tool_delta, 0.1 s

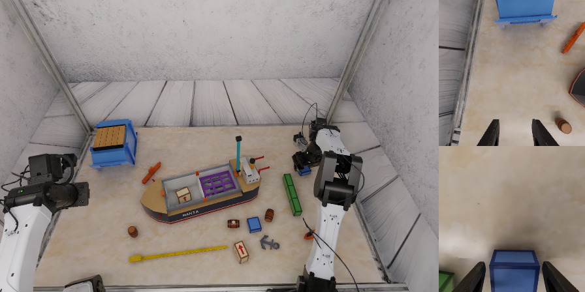R 348 842 625, -5 99 14, 96 0 28, 64. L -429 665 392, -14 84 53, 99 8 14, 33. Camera 865, 0 75 66, 100 1 0

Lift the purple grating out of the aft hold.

R502497468499501499501 L500500500500500500501
